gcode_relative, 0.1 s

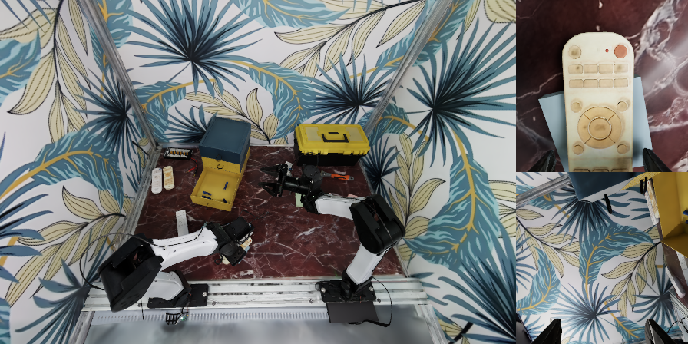R 366 7 225, 28 96 -1, -32 8 -94, 66. L 147 118 32, 14 -15 -98, -74 -68 0, 66. Camera -113 76 901, 60 -6 -80, -3 -100 5

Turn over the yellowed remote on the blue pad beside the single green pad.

T1 G91 G1 X0.0 Y0.0 Z0.0 A0.0 B0.0 C0.0 S66.3
T2 G91 G1 X0.1 Y-0.1 Z0.8 A0.0 B0.0 C0.0 S65.9
